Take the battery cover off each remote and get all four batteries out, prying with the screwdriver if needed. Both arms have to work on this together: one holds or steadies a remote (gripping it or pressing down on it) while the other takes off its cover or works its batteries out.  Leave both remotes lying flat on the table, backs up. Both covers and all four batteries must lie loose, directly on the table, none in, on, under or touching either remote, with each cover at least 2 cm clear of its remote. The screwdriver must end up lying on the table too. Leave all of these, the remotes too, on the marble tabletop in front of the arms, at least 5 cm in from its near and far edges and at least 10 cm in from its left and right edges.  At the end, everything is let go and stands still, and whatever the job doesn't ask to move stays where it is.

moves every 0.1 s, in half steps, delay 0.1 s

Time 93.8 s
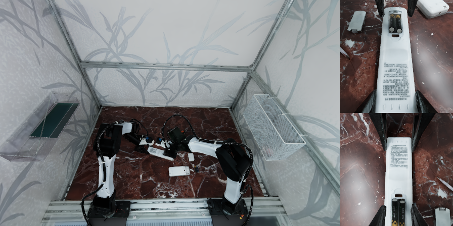C549 R503709354448584516529500596033 L480719361573564476470497405049

R500510500 L476528499502502516490
R500516500 L476528499502502516490
R498520501 L476528499502502516490
R499514503 L476528499502502516490
R497510503 L477528501502502516490
R497510503 L477528501502502516490
R497516503 L476528499502502516490
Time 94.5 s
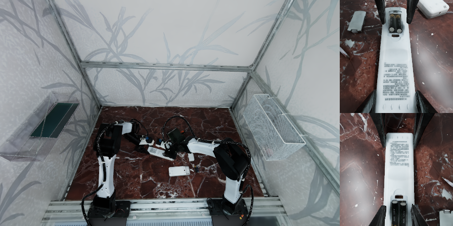C549 R503712354448584515529500596033 L480719361573564476470497405049

R499518503 L476528499502502516490
R499510503 L476528499502502516490
R499502503 L476528499502502516490
R497498503 L476528499502502516490
L476528499502502516490
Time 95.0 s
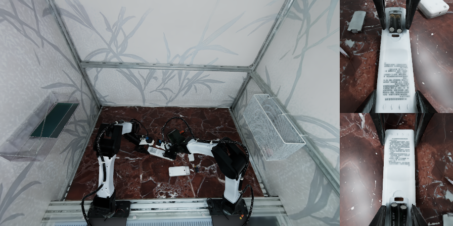C549 R503714354448584515529500596033 L480719361573564476470497405049

L476528499502502516490
L476528499502502516490
L476528499502502516490
L476528499502502516490
R500500500500500500495 L476528499502502516490
R500500500500500500495 L476528499502502516490
R498498501500500500492 L476528499502502516490
R498500501500500500492 L476528499502502516490
R498500501500500500492 L476528499502502516490
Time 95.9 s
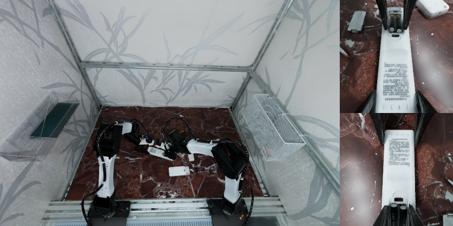C549 R503714354448584515528500596025 L480719361573564476470497405049

R498498501500500500492 L476528499502502516490
R501498502500500500492 L476528499502502516490
R500498500500500500492 L476528499502502516490
R500498500500500500495 L476528499502502516490
R501498502500500500495 L476528499502502516490
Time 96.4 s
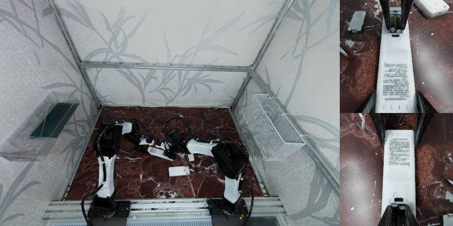C549 R503714354448584515528500596018 L480719361573564476470497405049

R496492502500500500506 L476528499502502516490
R494486502 L476528499502502516490
R491476504 L476528499502502516490
R487468505 L476528499502502516490
R488458507 L476528499502502516490
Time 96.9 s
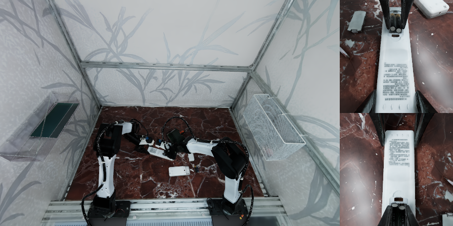C549 R503713355448584514528501596018 L480719361573564476470497404049

R492452506 L476528499502502516490
R512450514 L476528499502502516490
R531448524 L476528499502502516490
R564454550500500489500 L476528499502502516490
R587458575497500482500 L476528499502502516490
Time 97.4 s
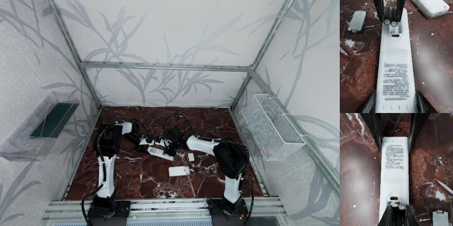C549 R504709358450585514529502596018 L480719361573564476471497404049

R602478586495496472500 L476528499502502516490
R611514576487494462500 L476528499502502516490
R606556547482492462500 L476528499502502516490
R598570529482492466500 L476528499502502516490
R574562511486492477500 L476528499502502516490
